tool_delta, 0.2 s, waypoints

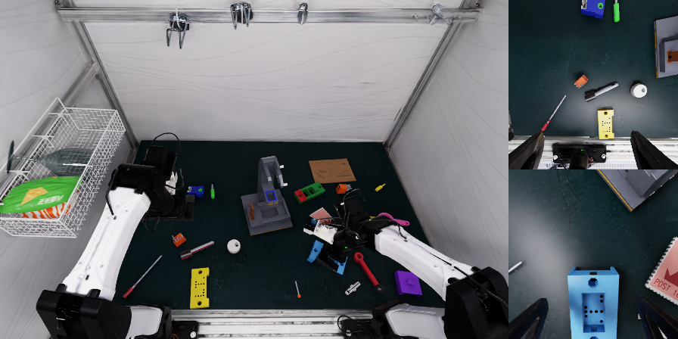R 225 809 350, -37 91 18, 45 0 89, 93. L -221 651 378, 0 97 24, 100 0 2, 94. Camera 877, 1 77 64, 100 -1 0

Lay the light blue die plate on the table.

R501503514500501499500 L500500500
